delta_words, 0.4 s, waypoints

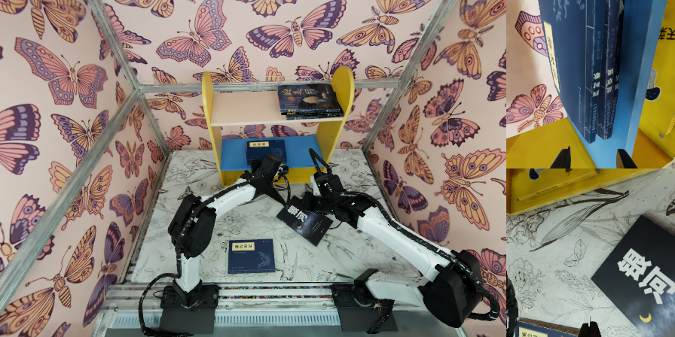R 177 706 416, -41 74 53, 88 47 2, 0. L 7 686 587, -12 47 87, 2 88 -48, 32. Camera 883, -1 77 64, 100 2 0

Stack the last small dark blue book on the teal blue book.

R right 0 L left 9 up 2 near 21 tipnear 1 ccw 2 tipleft 2 open 1
